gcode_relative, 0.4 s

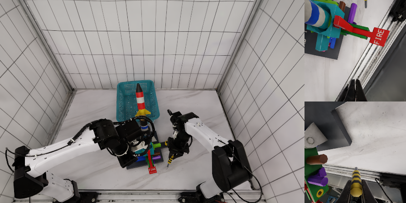R 176 -161 108, -31 30 -90, -19 -95 -25, 15. L 118 28 202, -7 -24 -97, -86 -48 19, 0. Camera -123 -60 886, 65 0 -76, 0 -100 0

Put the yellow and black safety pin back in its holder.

T1 G91 G1 X26.6 Y10.8 Z19.7 A-6.8 B-12.4 C7.3 S0.0
